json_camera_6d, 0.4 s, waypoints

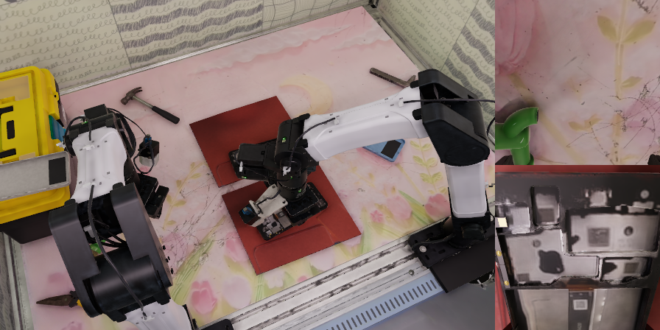R 96 94 889, 8 52 85, -48 -73 49, 73. L -225 86 823, 0 53 85, 95 25 -16, 89. Camera 837, 0 -52 -86
{"right": {"position": [0.096, 0.094, 0.889], "rotation": [-0.873, 0.447, -0.195, -0.482, -0.728, 0.488], "gripper": 0.073}, "left": {"position": [-0.225, 0.086, 0.823], "rotation": [0.299, -0.807, 0.509, 0.954, 0.253, -0.160], "gripper": 0.089}}

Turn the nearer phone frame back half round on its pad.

{"right": {"position": [0.084, 0.095, 0.896], "rotation": [-0.816, 0.501, -0.288, -0.578, -0.698, 0.423], "gripper": 0.069}, "left": {"position": [-0.226, 0.086, 0.824], "rotation": [0.299, -0.807, 0.509, 0.954, 0.254, -0.158], "gripper": 0.091}}
